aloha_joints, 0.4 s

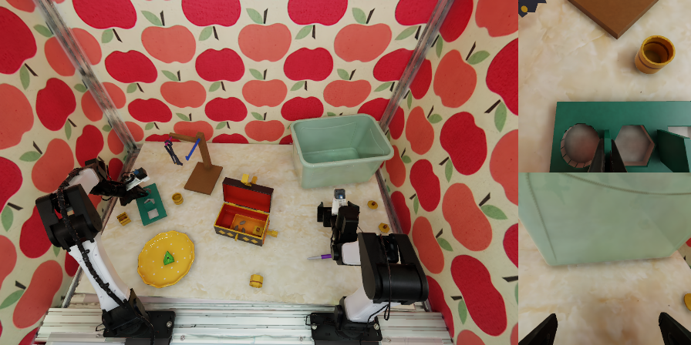R joints -2 93 19 50 4 -6, 380 -329 78, 91 -11 -40, -6 -99 13, 93. L joints 27 129 98 -55 39 87, 441 408 52, 32 -54 -78, -87 -49 -2, 5. Camera -87 -64 885, 61 2 -79, 1 -100 -1
[0.468, 2.258, 1.716, -0.964, 0.675, 1.510, 0.05, -0.037, 1.623, 0.335, 0.875, 0.068, -0.113, 1.00]

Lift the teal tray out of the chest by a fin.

[0.469, 2.261, 1.706, -0.974, 0.694, 1.511, 0.00, -0.037, 1.623, 0.335, 0.875, 0.068, -0.113, 1.00]
